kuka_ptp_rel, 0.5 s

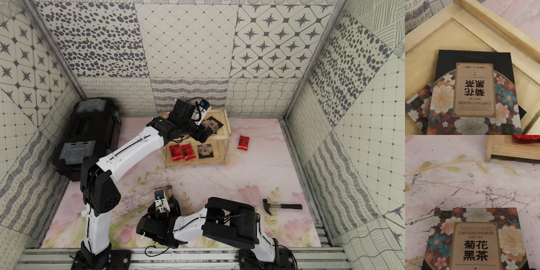R joints 81 118 62 4 56 45, 209 95 42, 86 18 -47, 23 -97 4, 75. L joints -40 117 115 -36 2 3, 446 -66 251, 57 -53 -63, -68 -73 0, 86. Camera -104 -49 882, 63 -2 -78, -1 -100 2

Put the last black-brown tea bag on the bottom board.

R: PTP_REL {A1 -7.26, A2 -6.41, A3 -13.15, A4 13.04, A5 -3.00, A6 -7.17}
R: GRIP(68.0)
L: PTP_REL {A1 -1.19, A2 -15.23, A3 -21.50, A4 7.66, A5 -4.70, A6 -3.30}
L: GRIP(86.1)
